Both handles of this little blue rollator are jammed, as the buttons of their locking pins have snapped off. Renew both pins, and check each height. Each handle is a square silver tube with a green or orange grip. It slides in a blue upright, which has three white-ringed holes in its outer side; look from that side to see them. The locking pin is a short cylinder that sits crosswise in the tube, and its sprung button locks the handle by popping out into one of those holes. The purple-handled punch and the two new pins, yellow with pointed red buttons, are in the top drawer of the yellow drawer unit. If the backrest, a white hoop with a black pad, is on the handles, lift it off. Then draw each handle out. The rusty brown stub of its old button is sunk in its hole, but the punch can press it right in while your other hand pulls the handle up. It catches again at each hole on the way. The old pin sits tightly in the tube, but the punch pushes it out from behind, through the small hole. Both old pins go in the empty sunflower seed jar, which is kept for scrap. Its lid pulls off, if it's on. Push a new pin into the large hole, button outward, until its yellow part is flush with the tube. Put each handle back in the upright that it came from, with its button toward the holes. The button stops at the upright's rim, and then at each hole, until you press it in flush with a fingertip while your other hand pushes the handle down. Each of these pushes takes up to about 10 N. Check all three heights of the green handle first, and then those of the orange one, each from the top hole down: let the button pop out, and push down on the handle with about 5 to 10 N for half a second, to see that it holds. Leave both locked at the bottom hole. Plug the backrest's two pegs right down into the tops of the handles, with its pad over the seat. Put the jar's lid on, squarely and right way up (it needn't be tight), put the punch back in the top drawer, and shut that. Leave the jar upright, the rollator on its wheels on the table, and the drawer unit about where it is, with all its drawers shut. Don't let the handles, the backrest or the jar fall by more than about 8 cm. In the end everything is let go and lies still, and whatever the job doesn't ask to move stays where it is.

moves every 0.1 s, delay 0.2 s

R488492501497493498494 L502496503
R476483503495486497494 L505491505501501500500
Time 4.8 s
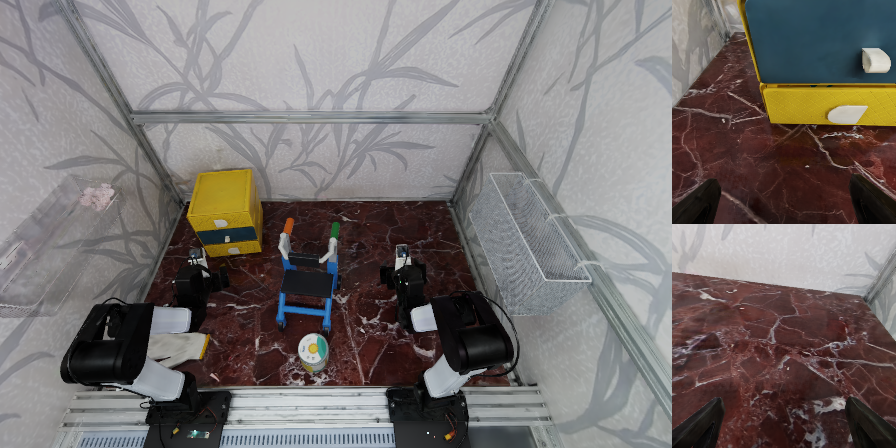C551 R553707380506536593599485500092 L397711375481546587598503520091

R466472502494480496491 L506485508502501500494
R460465501494476496494 L508477512505501501494
R458472494491474495492 L508472515507501501492
R458481488487473494494 L507472515507501501495
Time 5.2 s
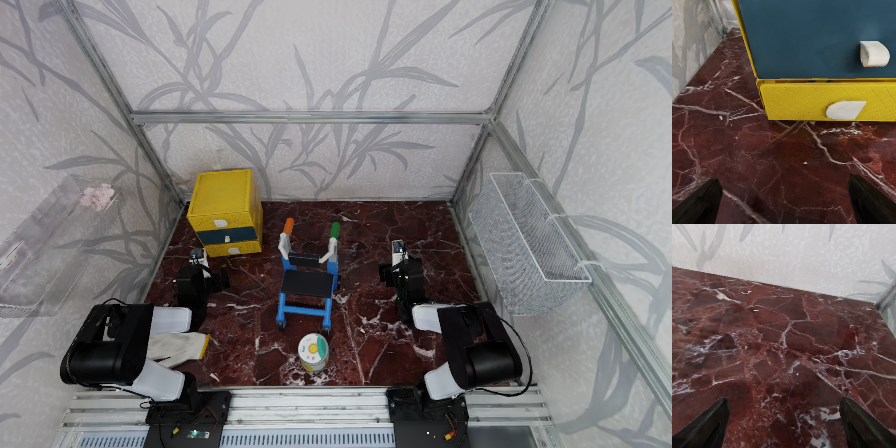C551 R548701381497539592598483511082 L398711375482548586598503518088

R459483484486473494491 L506473514506500501494
R460481481487472494494 L506472513506500501500
R462478477488473495492 L507472513506500501494
R463475473489473496494 L506472512506500500500
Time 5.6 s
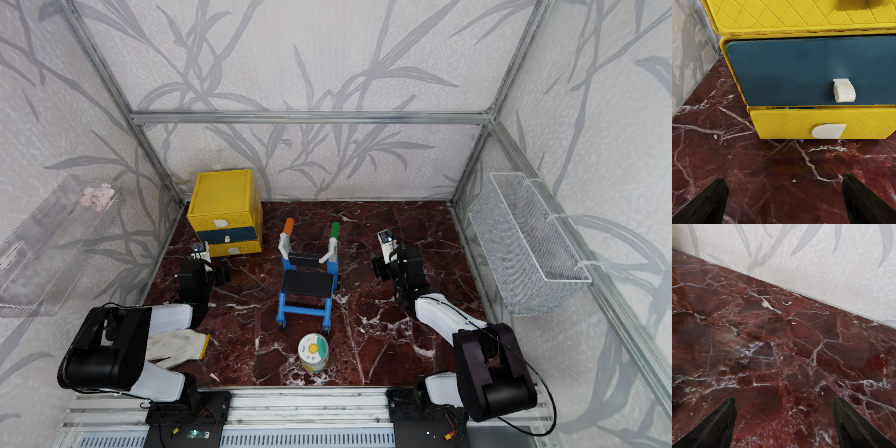C551 R537692380477547585591480535072 L400706379484543589599503516080

R472483477491479497500 L504478510504500500500
R476480475492480498494 L504478509504499500500
R477478472492479497494 L505478509505499500500
R478475474494481498500 L505479508505499500500
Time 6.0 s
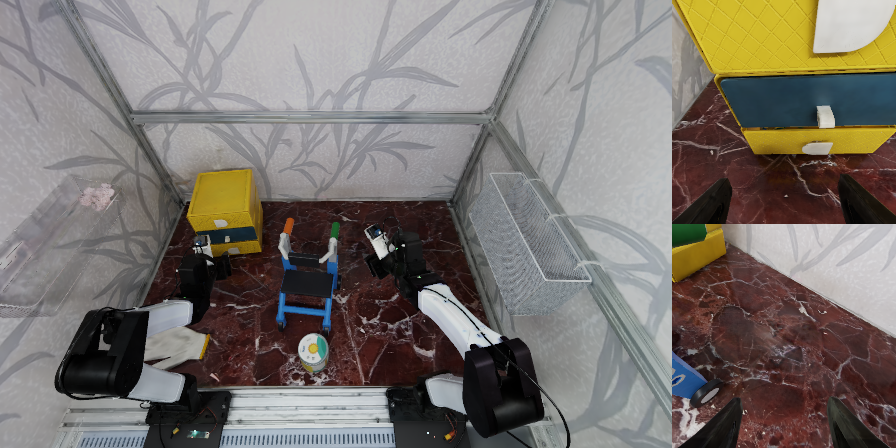C551 R528684375461555574580481556064 L402701381485540590599503515076

R477468471495481499494 L504477509505499500494
R478468467495480499494 L504475509505499499494
R479470467494481499500 L504474510506499499495
R479468466495480500500 L505473509506499499500
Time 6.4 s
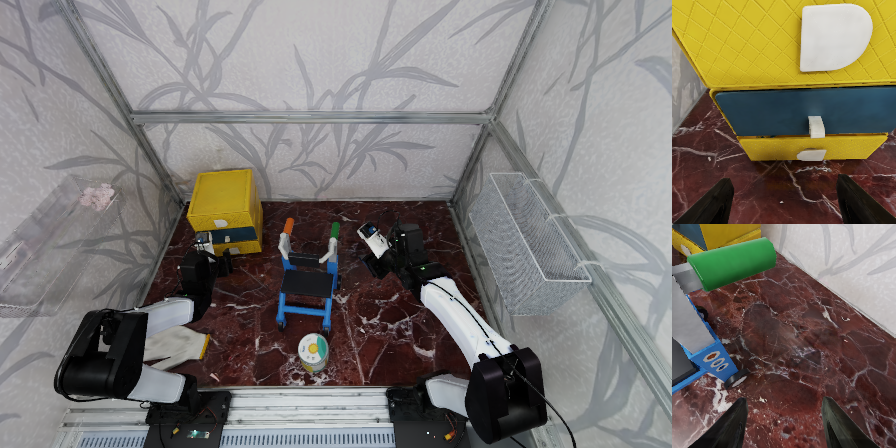C551 R522678370451560563569483570056 L404698383485539591599503515072

R477468463494479500500 L505474509506499499500
R479470464494480500500 L505475508505500499500
R475470465493479501500 L506473509506500499500
R472473466492477501500 L507472509506500499500
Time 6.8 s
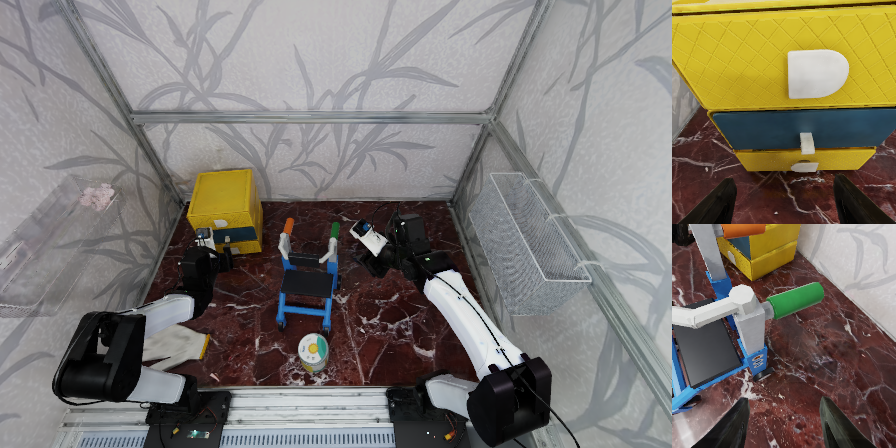C551 R517668363442563552556485582054 L406694385486537592599503514069

R475482472492481501500 L506474508506500500500
R471487476491480501500 L505473507506499500500
R470490479491481501500 L504474507505499500500
R469488483491482501500 L505474507505499500500
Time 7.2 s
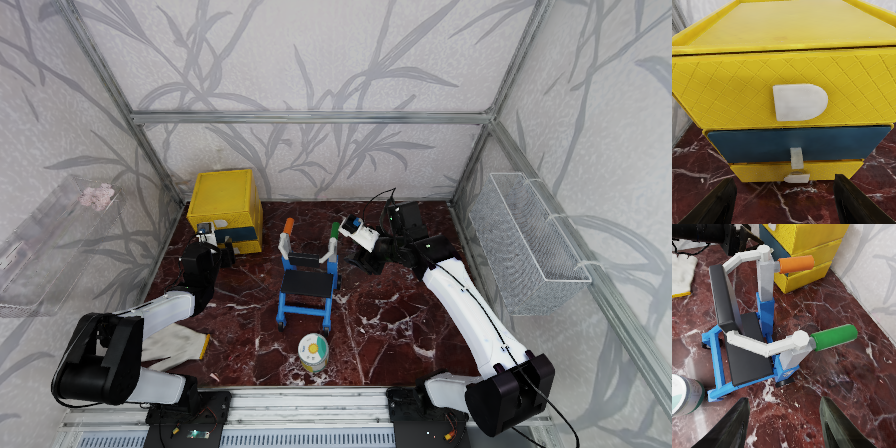C551 R509659357433564537540489591054 L408690387487534593599502513069

R473491485493484502500 L504474507506499499500
R477493487493487502500 L503477505505499499500
R481495488494489502500 L502479505505499499500
R483495490495490502500 L502479505505500499500
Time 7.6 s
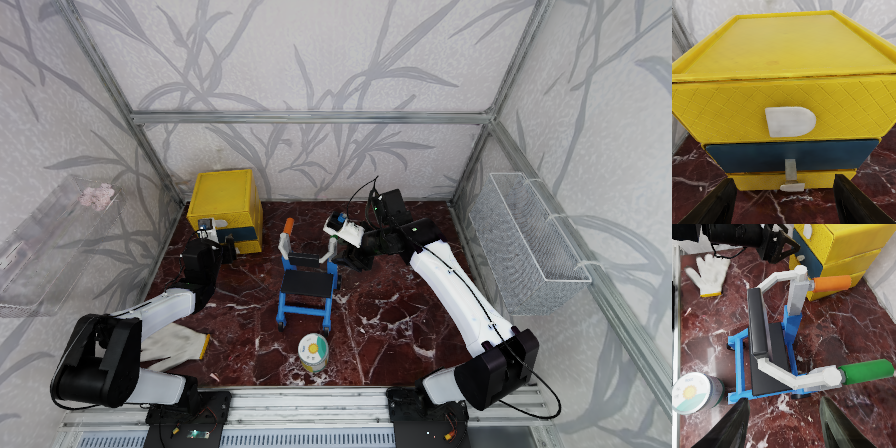C551 R500657355429566522525495597054 L409686388488532594599502512069

R486495490496492502500 L502479505505500499500
R487494491496492503500 L503480504505500499500
R487494491496493503500 L503479504505500499500
R487494492497493503500 L503479504505500499500
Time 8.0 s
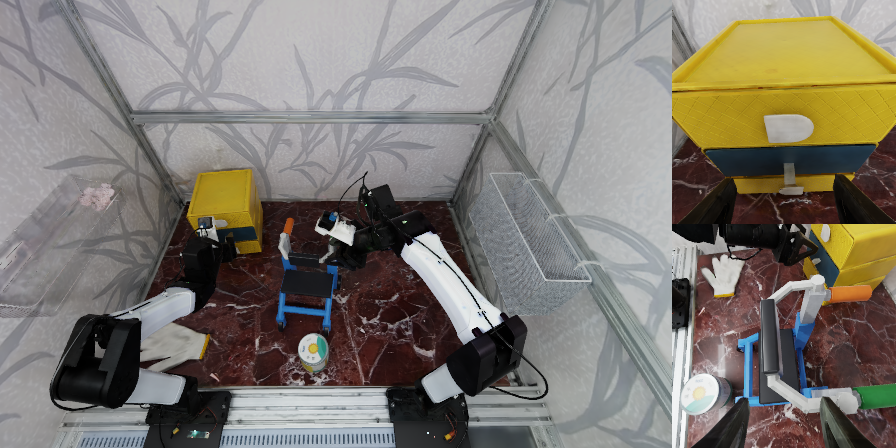C551 R496657354427567515519498598054 L410685389488531594599502512069

R487494492497493502500 L503479505505500499500
R490494492497494502500 L503480504505500499500
R493494493498496502500 L502482504504500499500
R496495492498497502500 L502483503504499499500
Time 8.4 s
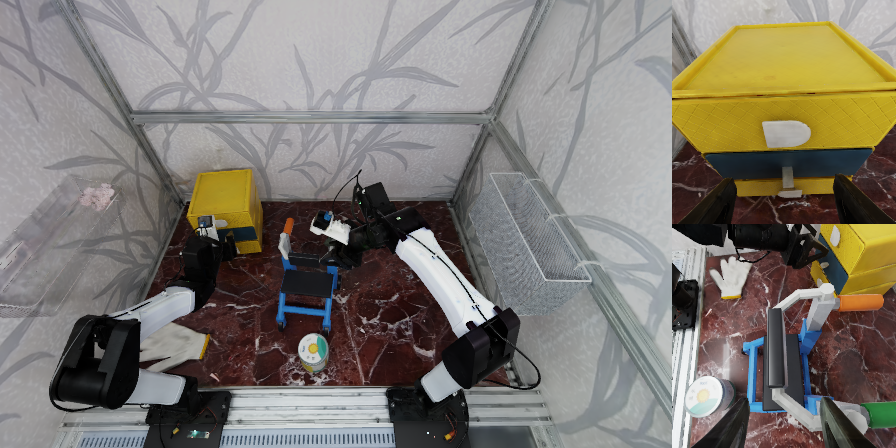C551 R493657354426567511514500599054 L410684389488530595599502512069

R497494492498497502500 L502483503504499499500
R497495492498497502500 L501483503504499499500
R497495492498497502500 L501483503504499499500
R497495494498497502500 L500485503504499499500
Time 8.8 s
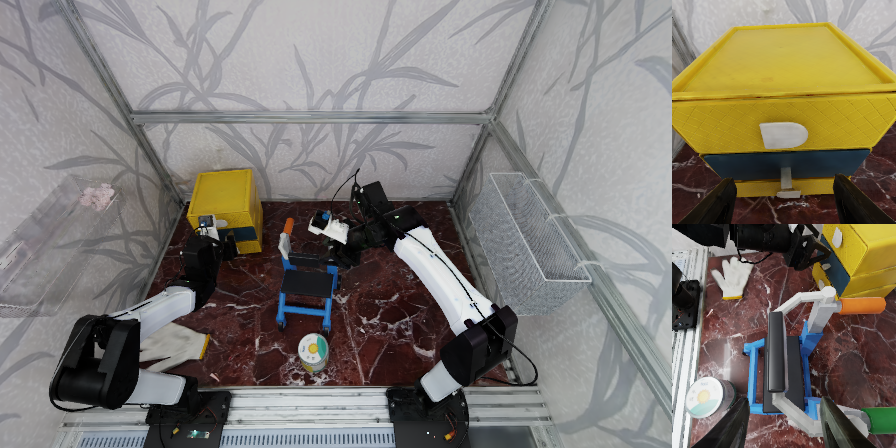C551 R492656354426567509513501599054 L411683389488530595599502512069

R498495496 L500491501
R499497498 L500498500
hold
R500503500
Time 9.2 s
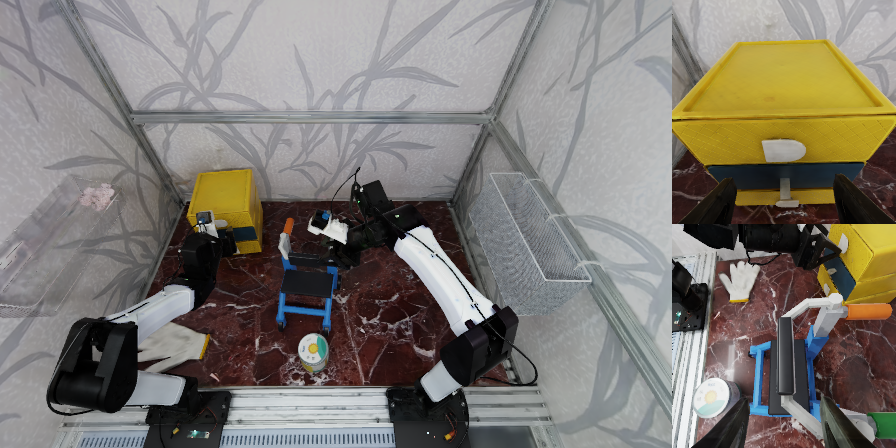C551 R491655352425565507511502599054 L411679390488527595599501513069

R500503501
hold
hold
hold
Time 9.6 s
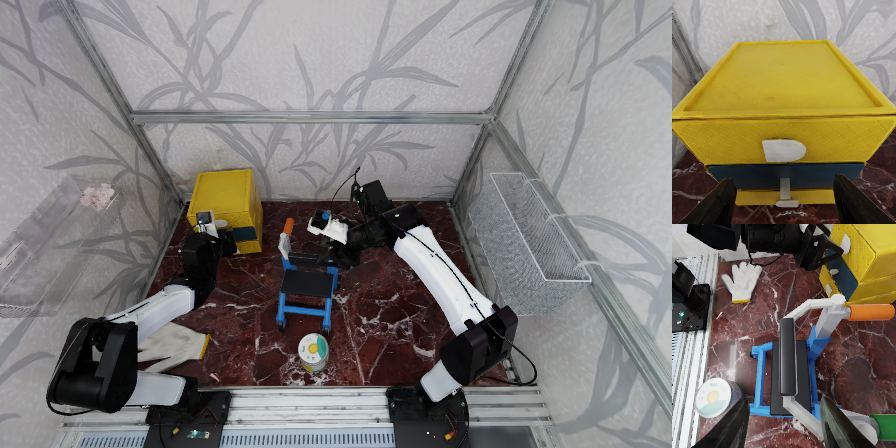C551 R491655352425565506510503599054 L411679390488527595599500513069

R493505505501501500500 L500501509501501500500
R485509509502502501500 L500501518
R480514510502502501500 L499502526
R479519511502503500500 L498504529
R481521511501504499500 L497504519500501501494
R482521510501504499500 L495504510499501501494
R489515508500504498494 L496503505499501501488
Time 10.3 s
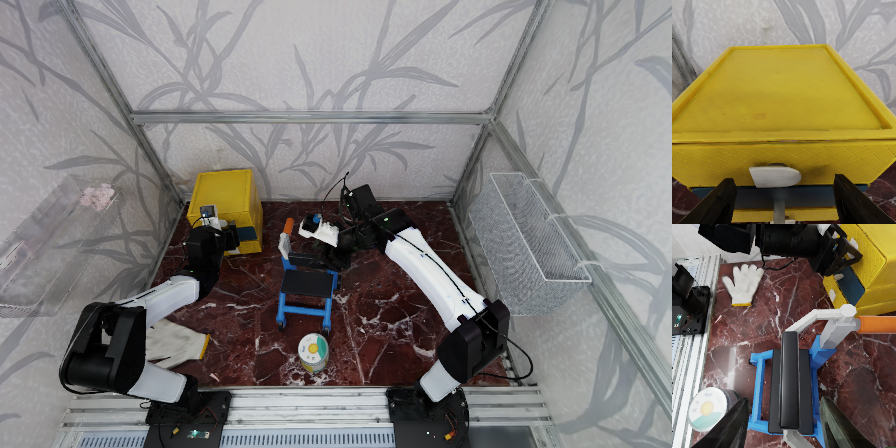C551 R485659352424564505508502600054 L411679396488527596599500513068

R495510507500503498494 L497502504500501501488
R500505507501503498488 L497503504499501501488
R501503506501503499488 L497504503499501501488
R501502506502503499488 L497504498499500501488
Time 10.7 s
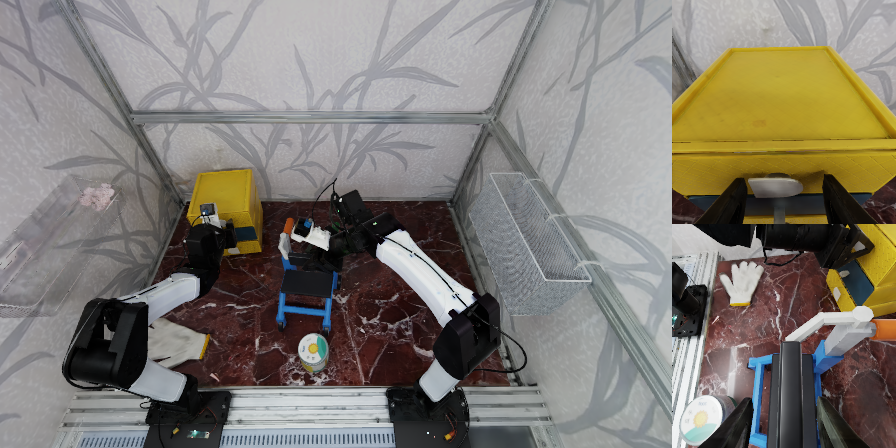C551 R481663352424565504508503600047 L411679398488526596599500513053

R501502506502503499488 L499503492499500501488
R502503505501503499488 L501503486499500500488
R503504502500503498488 L502504482499500500488
R503498500498502498488 L504505469499500500490
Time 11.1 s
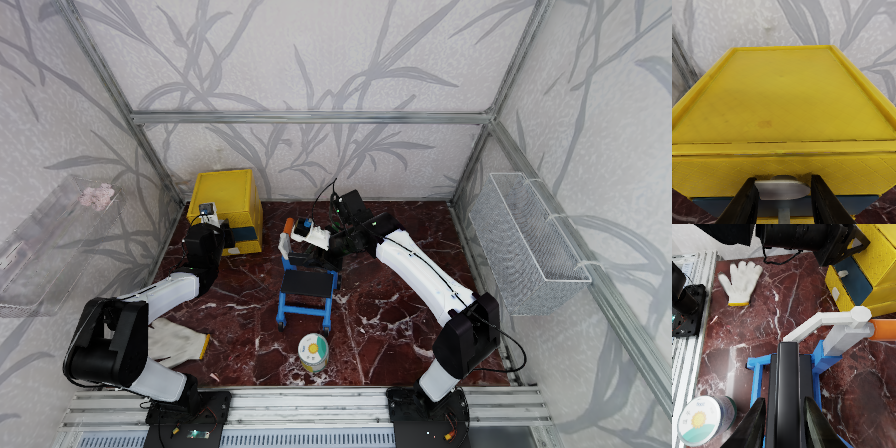C551 R481663353424565505509503600028 L410679398487527596599501513037

R503490498498502498488 L505505460498500500494
R503482498498501499490 L505506454498499500494
R503481497497501498491 L505507453497499500494
R502486497498500498494 L503507467497499501504
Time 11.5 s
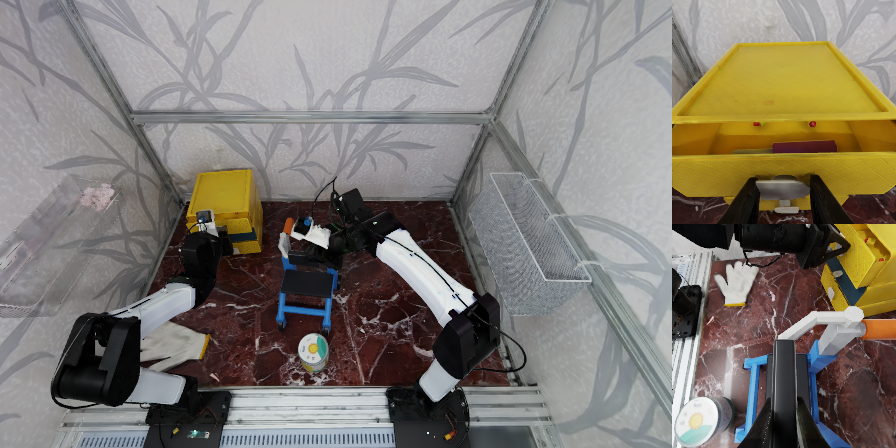C551 R481661354425566507510502599016 L410679390488526596599500512036

R502485497499500499494 L502507470497498501500
R502486497499500500504 L502508472497499501500
R500484499 L502508470497498501500
R500487499 L501508476497498501500
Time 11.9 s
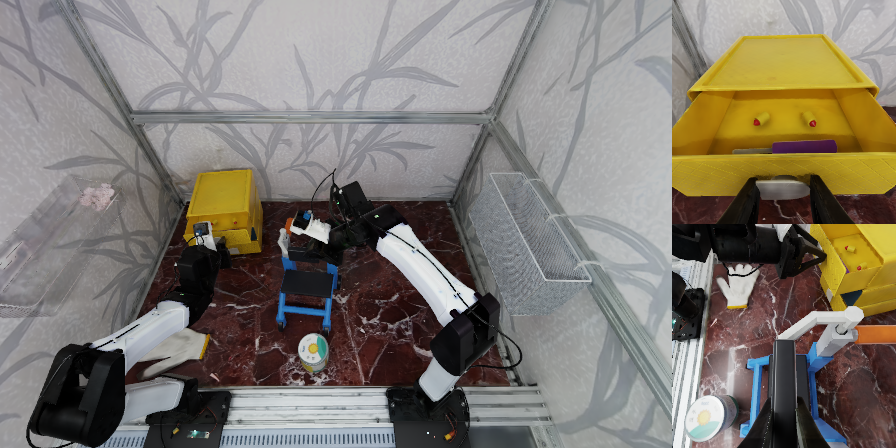C551 R482657354425566506511503599016 L412679380488527596599500513036

R500491499 L502507480498499501500
R501495498 L502506482
R500495499 L502505482499500501500
R500494500501500501500 L503504484
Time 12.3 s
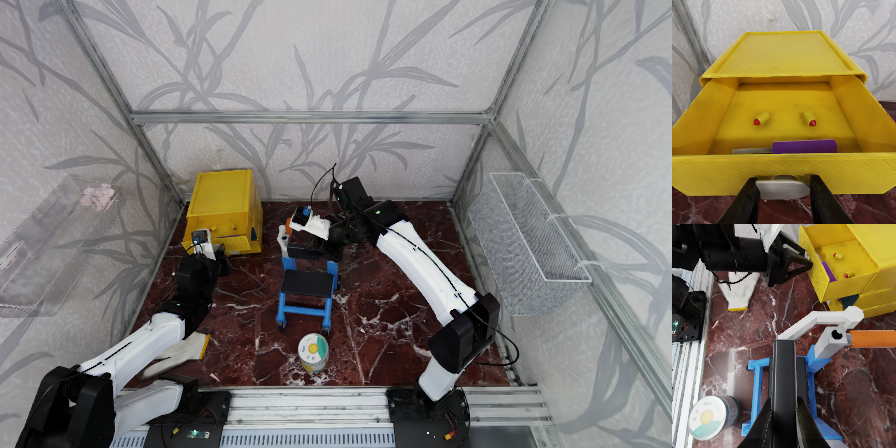C551 R482654354425566506511503599016 L412679374488528595599500513036

R499493500 L503503485500500501500
R499493500 L503503486
R499493500 L504502486501501501500
R499493500 L504501488
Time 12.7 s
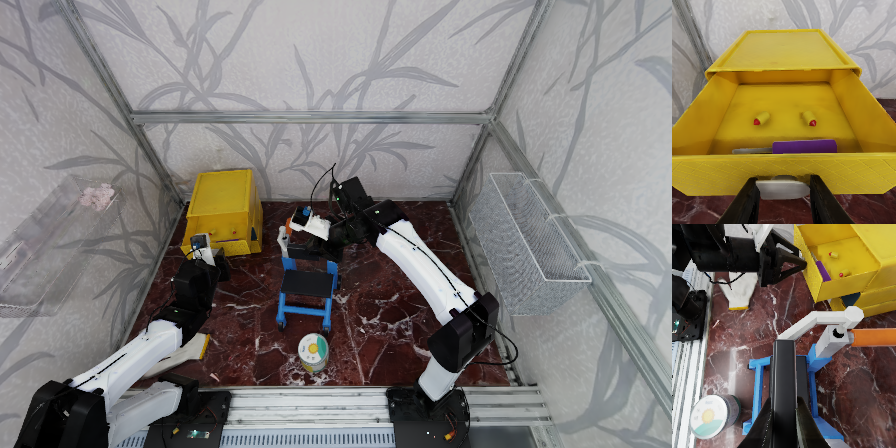C551 R482655354426567506511503599016 L413679370488528595599500513036

R499494500 L503501491
R500496500 L503501494
R500498500 L503501495
L503501495
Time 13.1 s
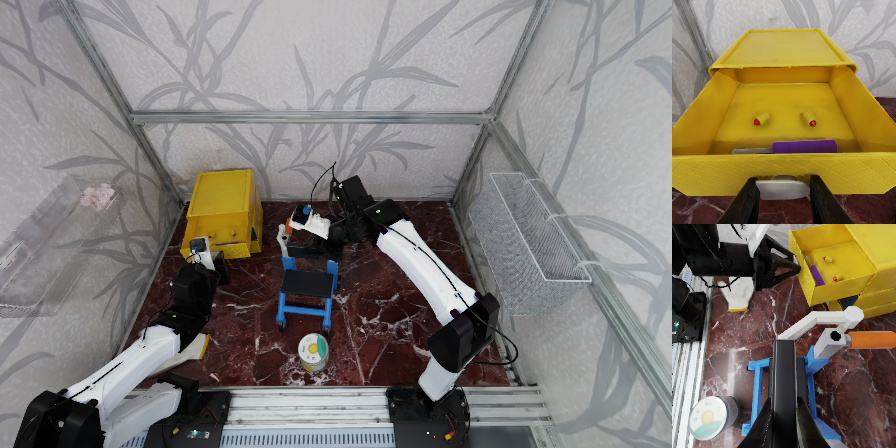C551 R481653354425566507511502599016 L413679368488527595599500513036

L503501495
L502501496
L502501498
L502501499
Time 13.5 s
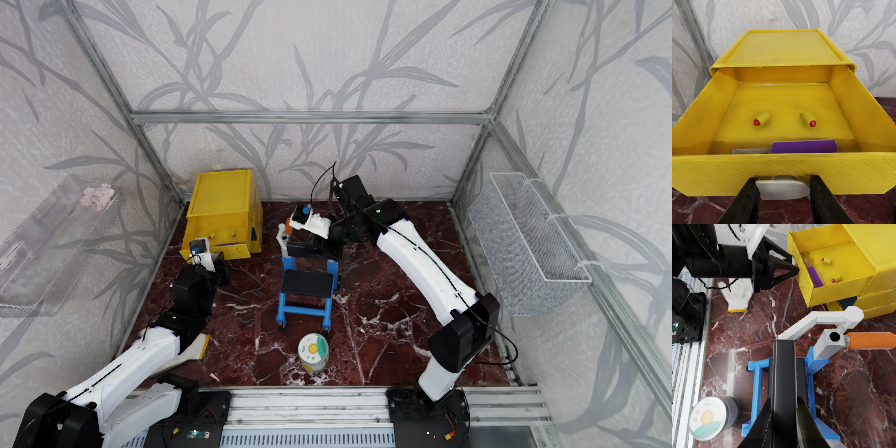C551 R481653354425566507511502599016 L413679367488527596599500513036

hold
hold
hold
R506494498 L501501500500501500514
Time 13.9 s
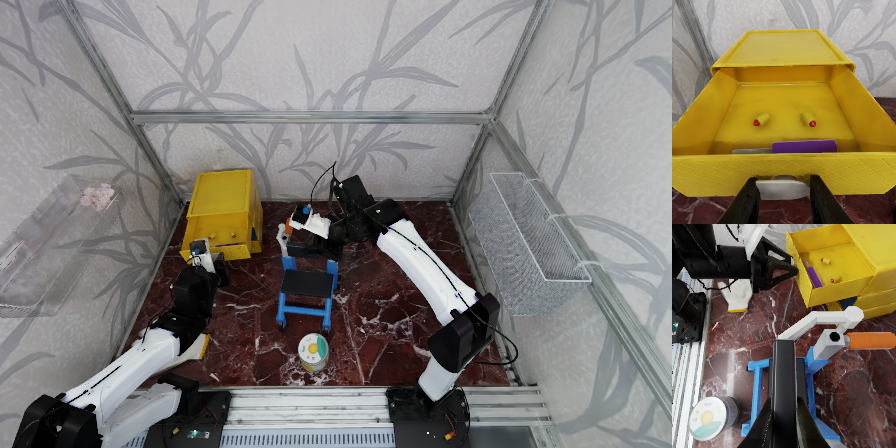C551 R481653354425566507511502599016 L414679367487526596599500513036

R512488497500498500500 L500501500500501500505
R526488498502501501500 L499502500499500500516
R538491500504504502500 L497504499498499499510
R544496499504506502500 L497505499498498499508
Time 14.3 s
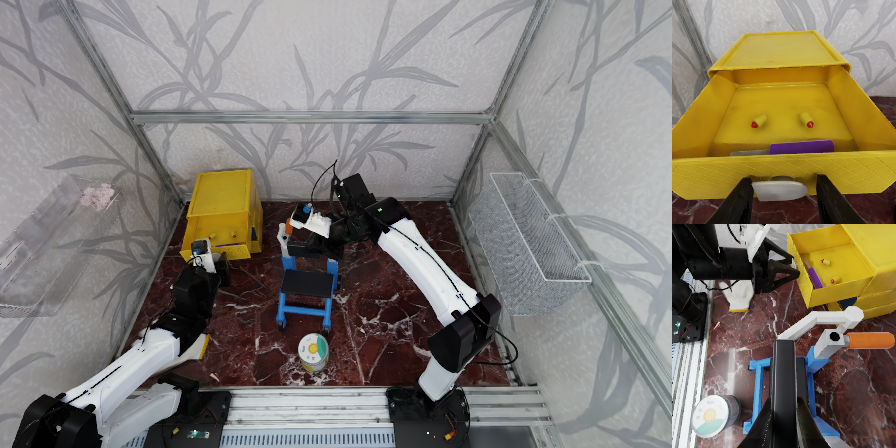C551 R483651354425566507511502599016 L414679367489526596599502511046

R545497495505506503500 L498501493498498499511
R543498494506505504500 L499498486498499499511
R541501495506505504500 L500496481498499499506
R540504497506506504500 L506501482497504499500
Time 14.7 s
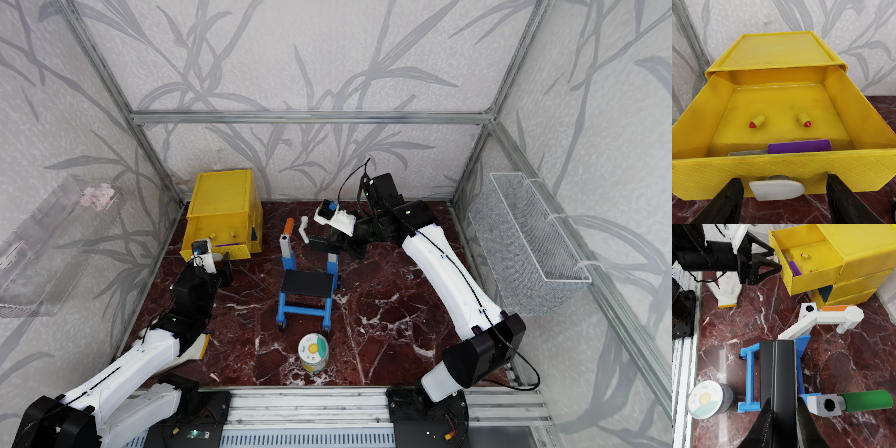C551 R497649355425564517520498598016 L415678366490525596599502510062

R539507498507506504500 L513511485496508500500
R538510497507506504500 L518518488495512500500
R534517498506505504500 L522519488495515501506
R530523498505504503500 L524515488496517501506
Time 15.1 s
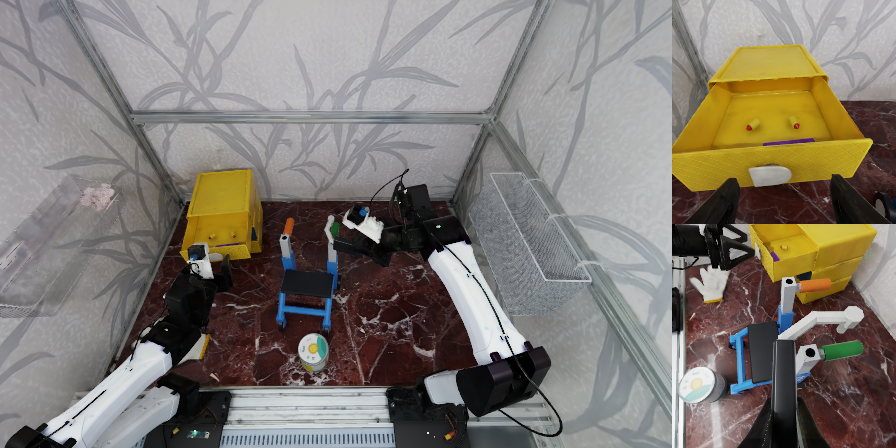C551 R512650354426562528531494595016 L418675361496522597600501504065

R526527498504503503500 L525512488497517501500
R520533498503501503500 L525512488497517501500
R515536498502500503500 L525513488497517501500
R511539497501499503500 L525514487497517502500
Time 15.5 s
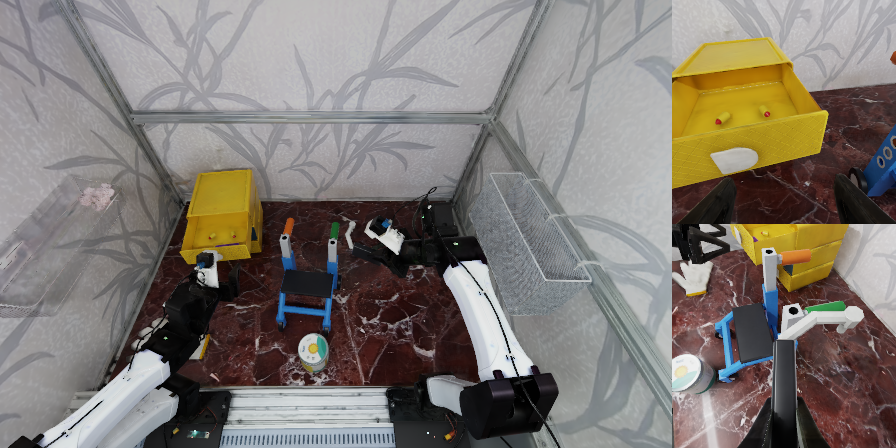C551 R523658354428560535539493592016 L425677358511523597599502488070

R508540497500498502500 L526513487497518502507
R506540496500497502500 L526512487497518502507
R505540495500497502500 L525512487497518501500
R504542493499497502500 L525512486497518501500
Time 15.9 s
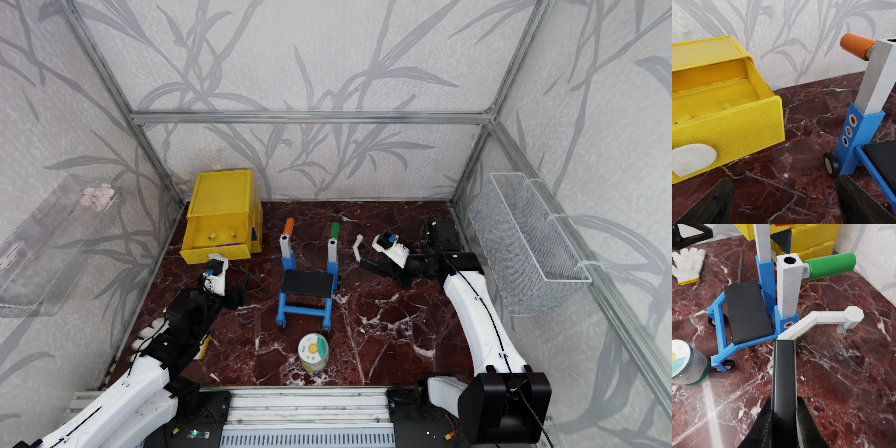C551 R528672353428560534541497591016 L432680354528524593595505471074

R504544492498497502500 L526512486497518501500
R503545491498497502500 L526510486498518501500
R503546490498497501500 L526509485498518501507
R503546488499497501500 L525509484498517501507
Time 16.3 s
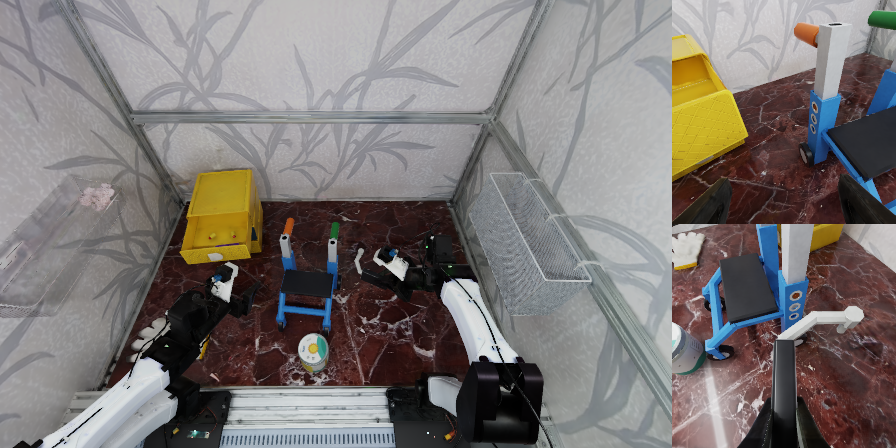C551 R530685350428562532540500591016 L440683351543525587589506454076

R503544488500497500500 L524509484498517501500
R504544486500498500500 L523509483498517501500
R505544484500498500500 L523509483498518501500
R506543482499499500500 L523509482498518501500
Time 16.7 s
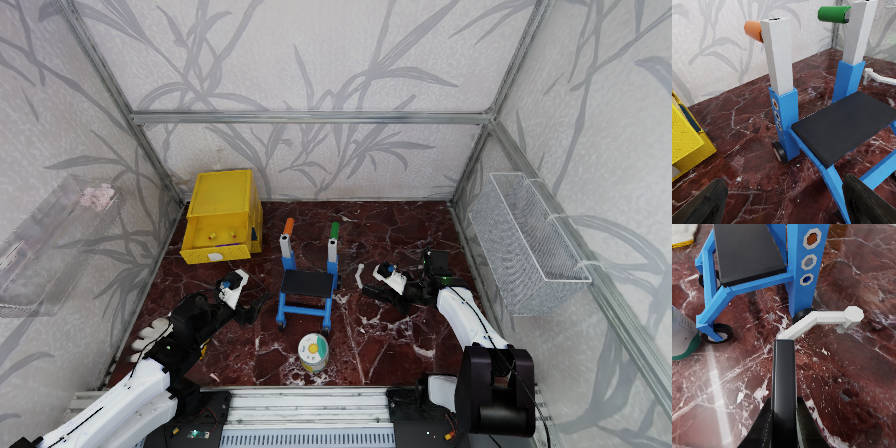C551 R531699347428563529539503592016 L447684346557526578579508439082

R503540486 L526511477498520501506
R500535490499499501500 L528512472497523501506
R499528493499499501500 L529513467497525500507
R499522493498499502500 L527514466497526500500
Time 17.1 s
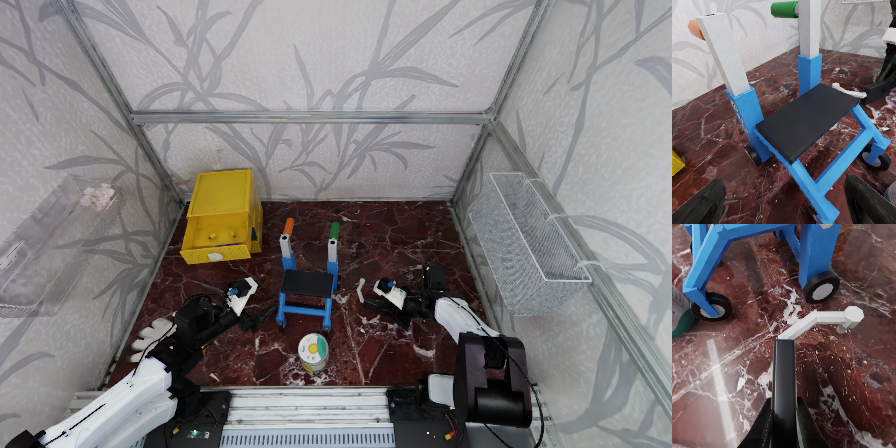C551 R533712342429565527539505592016 L455687341570528565566509425086

R499514492498499502514 L526516463497526501500
R499510490497500502509 L525516462497526501500
R498508486496499502530 L523517462497526501500
R498509481493499502523 L521520462497526501500
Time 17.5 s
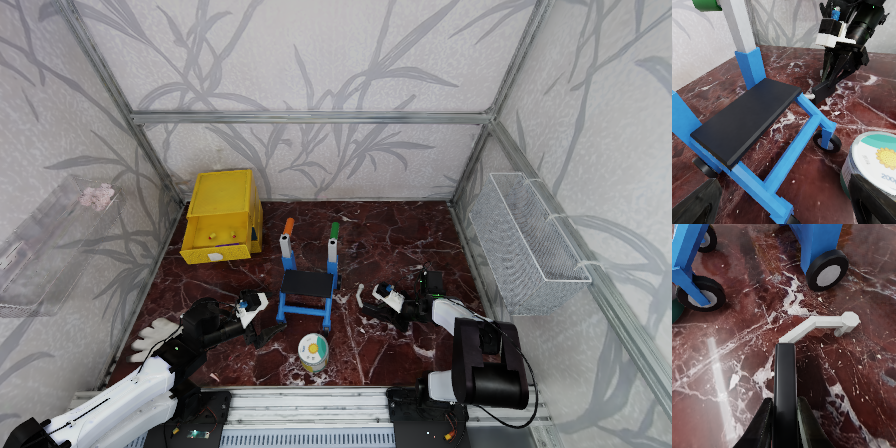C551 R533717342429565526539506592023 L463691331584530545544509411091

R499495478491499502518 L519526465496526502500
R501481474490499503506 L517530466496525502500
R501480478492499503500 L512520477498518501500
R503475488496500502505 L509522480497516501500
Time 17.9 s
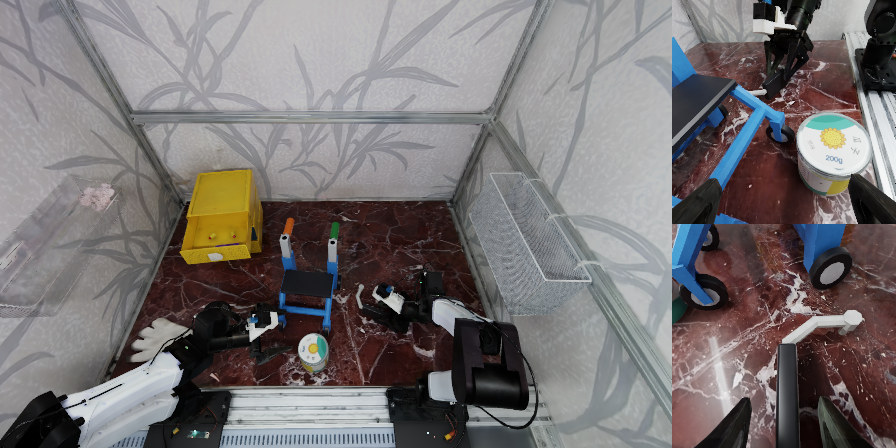C551 R533717340429566524539508592053 L470699320591535521519507402091

R503475492497500502505 L508522482497515501500
R504475494498501502500 L507527483495514502500
R487482492501498503510 L503519487496509502500
R469492487502494503510 L501505493498505499500
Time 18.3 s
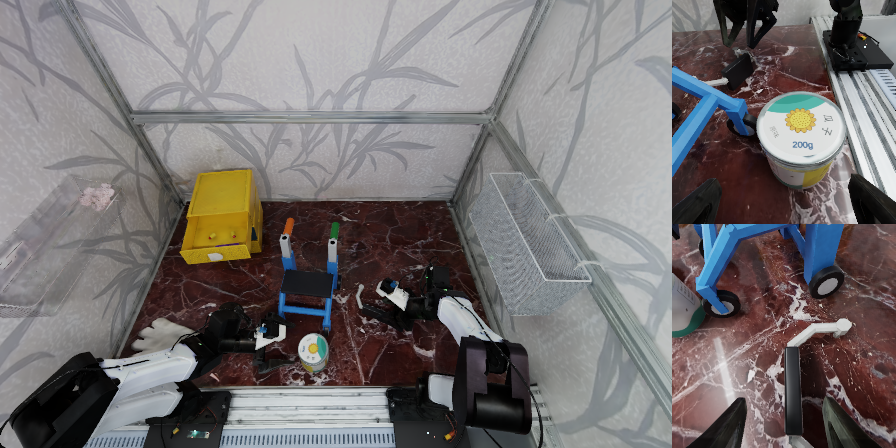C551 R535708340429566525540508591059 L473709314592540504503502400091

R467500486501494503505 L501497497499502498500
R467505481500495504510 L500499497497502499500
R470506480499496503510 L500501497496501500500
R472506480499496503505 L500501497496501500500
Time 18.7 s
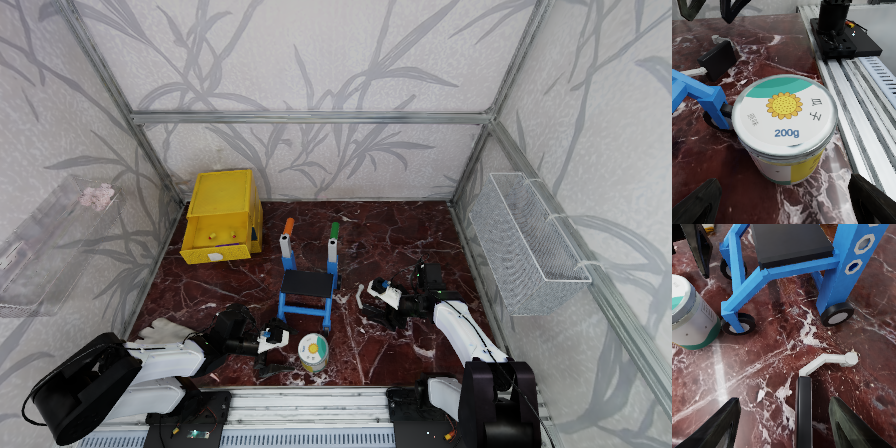C551 R526703338426563524532502595070 L474712312591541499498502400091

R471504478500495503509 L499501497496500500500
R472505476500495504509 L499501498496500500500
R474505476500495503505 L499502498497500501500
R475504475500495504505 L499502498
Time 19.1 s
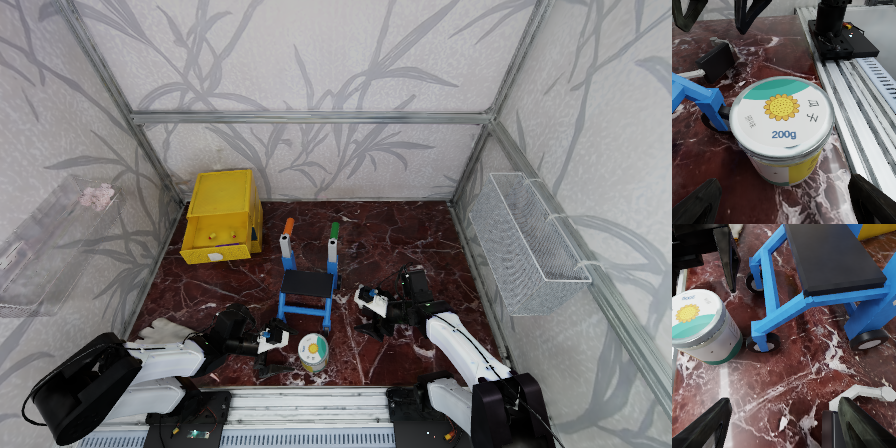C551 R516702332422559518523501597083 L474712312591540498497502400091

R477503475499496505505 L499502499
R478504474499496505500
R487504484499499503500
R492505488499499502500
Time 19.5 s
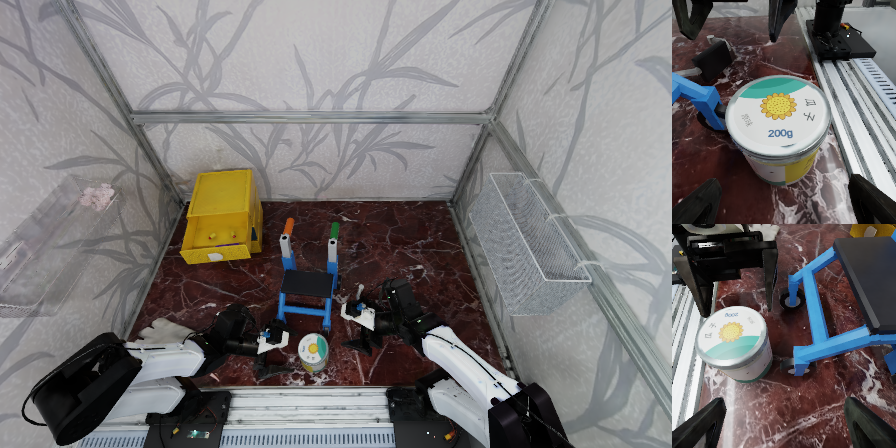C551 R506701322417555510513501599090 L473713311591541497496500400091

R495507488499499501500
R496509484499498501500 L501498501
R496509483499498501500 L501498501
R497508487499499501500 L501498502
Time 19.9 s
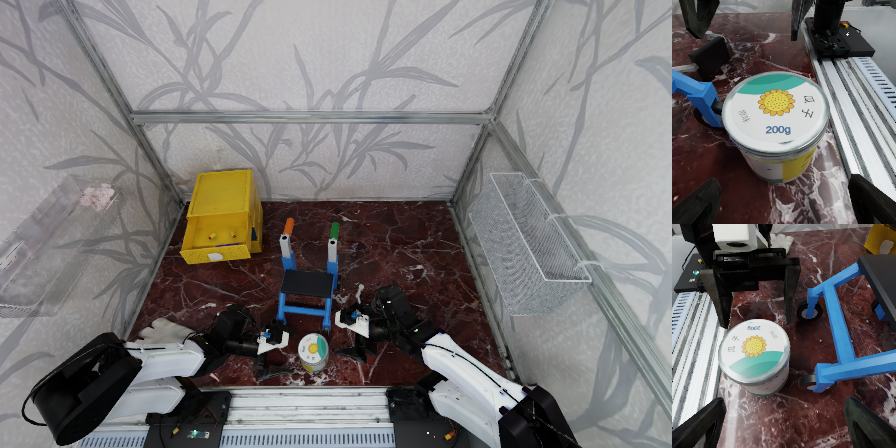C551 R502700317415552506508501600090 L473713311591542496496498400091

R498508491499499500500 L501498502
R499509492 L501498502
R499509492499499499500 L501498502
R499509490499499500500 L501498502
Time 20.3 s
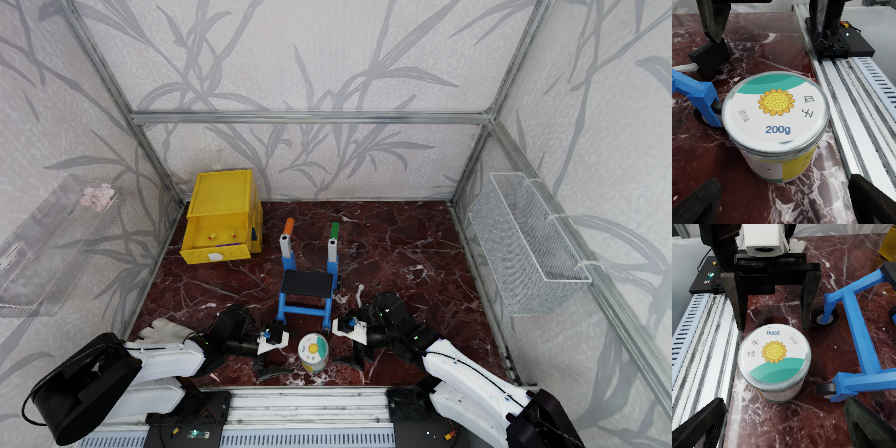C551 R500700313414550503504501600090 L473713311591542496496498400091

R500509492 L501499501
R501509495
R502509498
R503509499
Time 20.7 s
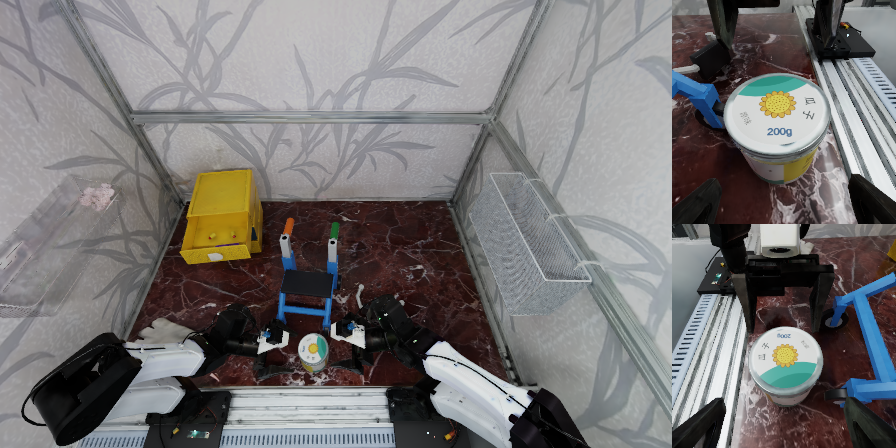C551 R499700311413550500501501600090 L473713311591541496496499400091

R503509499
R503510499
R502508499
R501504500
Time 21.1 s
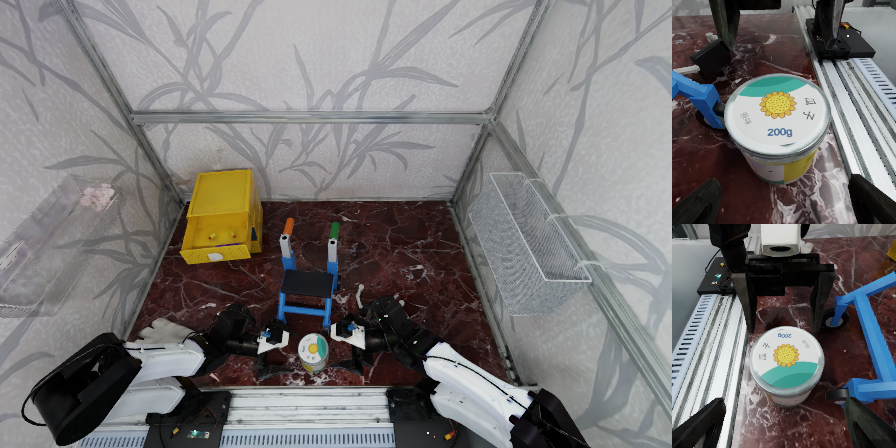C551 R499701310413550501502502600090 L473713311591541496496499400091

hold
hold
hold
hold
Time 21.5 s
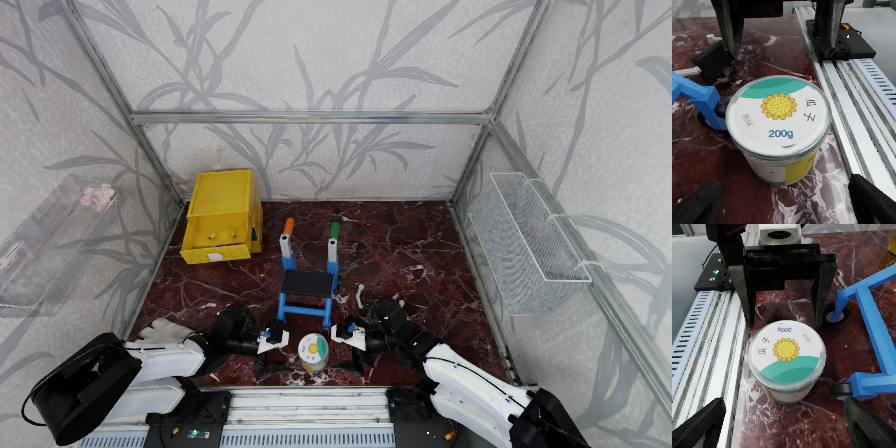C551 R500703310414550502503502600090 L474712311591541496496499400091

hold
R488500506502501502500 L511500505501498498500
R477501512504503504500 L523499510503496497500
R470504511503503503500 L529502508502497497500
R470506511502504502500 L531500509503497497500
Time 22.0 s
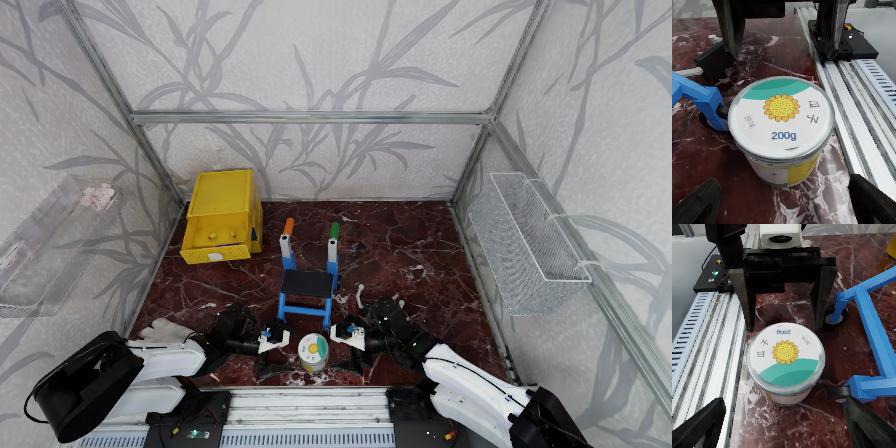C551 R498703310413549502502501600090 L475713312591541497497499400091

R471502508501503501500 L529499508503498497500
R471497507502502502500 L528502504502499498500
R479495506502501502494 L518502502501499499494
R485491507502501503494 L509502500500500500494
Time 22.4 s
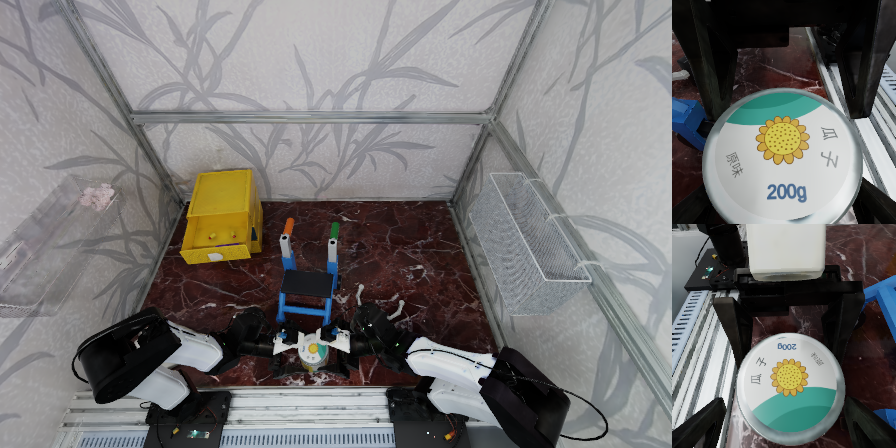C551 R490709310415552500502503600090 L484716312591541497497499400091

R491489507502501503490 L503499501500499499488
R493490506502500503493 L502499501500500499491
R493491505 L501500501501500500494
R493491503 L501499502
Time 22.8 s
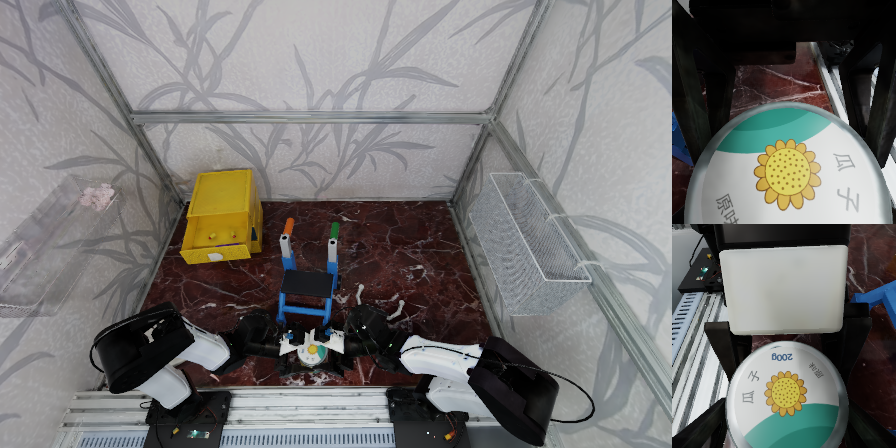C551 R488709310415553501503503600081 L486717311591541496497498400080

R493491503 L502499501
R493491503 L501500502
R494491503501499502494 L501500502501500500494
R494491503501499502494 L501499502501500499494
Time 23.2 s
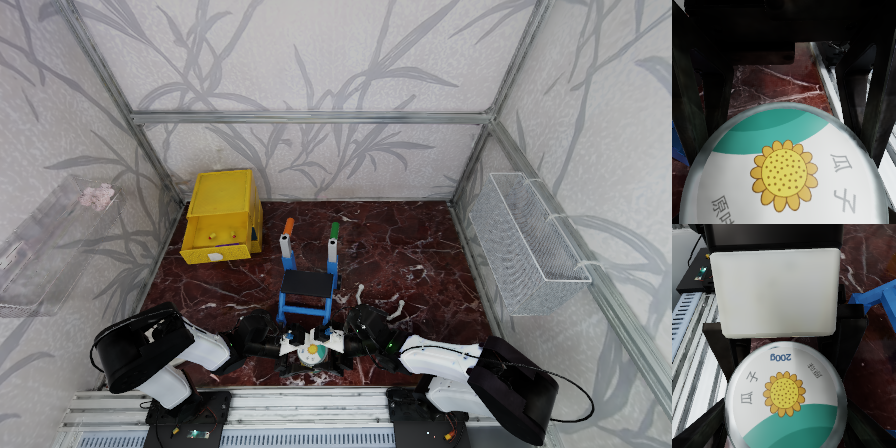C551 R488709310415553502503503600080 L486717311591541496497498400079

R494491503502499503494 L501499502501500499494
R494491503502499503504 L501499502501500500504
R494491503502499503500 L502499501
R494491502502499503500 L501500501
